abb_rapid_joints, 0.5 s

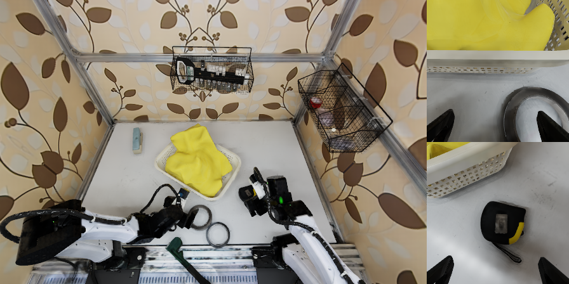R joints 11 43 23 -35 -10 -14, 203 -233 85, 51 29 -81, 49 -87 0, 92. L joints -67 78 17 17 -28 -21, 187 56 56, 68 -42 -60, -54 -84 -1, 92. Camera -125 -55 859, 63 0 -77, -1 -100 0
T_ROB_R: MoveAbsJ [10.9,42.7,23.3,-35.2,-10.2,-14.2], vmax, fine, tool0;
T_ROB_R: g_MoveTo 92.2;
T_ROB_L: MoveAbsJ [-67.4,77.9,16.7,17.5,-28.4,-21.4], vmax, fine, tool0;
T_ROB_L: g_MoveTo 92.2;

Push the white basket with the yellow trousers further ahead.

T_ROB_L: MoveAbsJ [-63.6,83.9,20.8,21.4,-24.7,-18.1], vmax, fine, tool0;
